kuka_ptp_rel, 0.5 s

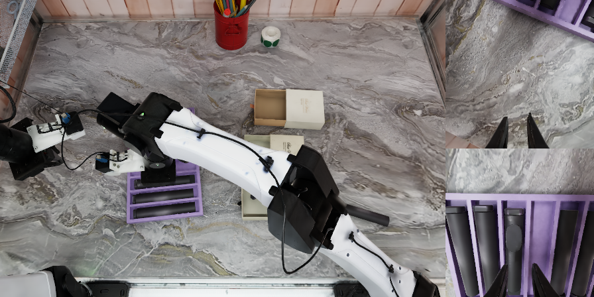R joints 59 147 138 -72 -5 -37, 255 156 49, -1 17 -99, 99 11 1, 28. L joints 21 85 60 -57 14 81, 274 364 97, 19 -17 -97, -87 -48 -9, 22. Camera 29 8 693, 40 1 -92, 0 -100 -1

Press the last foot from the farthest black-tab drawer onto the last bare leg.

R: PTP_REL {A1 -0.72, A2 -13.19, A3 -20.39, A4 7.36, A5 2.62, A6 17.73}
R: GRIP(26.6)
L: PTP_REL {A1 -7.94, A2 -4.28, A3 -4.33, A4 1.78, A5 -1.26, A6 -8.04}
L: GRIP(20.8)
